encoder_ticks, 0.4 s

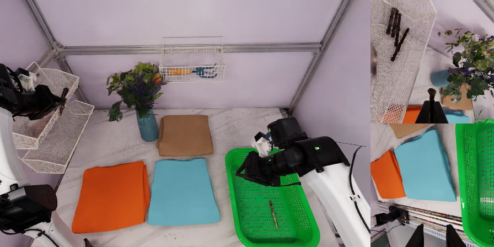R joints 12 72 82 -80 -26 27, 224 -176 257, 20 48 -85, -12 -85 -51, 24. L joints 27 106 135 -75 31 -14, 425 425 377, 76 -18 -63, 24 -82 52, 6. Camera -51 -23 807, 66 4 -75, 2 -100 -3
2189,2867,2984,1133,1757,2360,24,2352,3254,3587,1198,2398,1885,6

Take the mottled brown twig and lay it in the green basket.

2249,2898,3036,1202,1711,2485,25,2317,3152,3504,1276,2493,1803,0
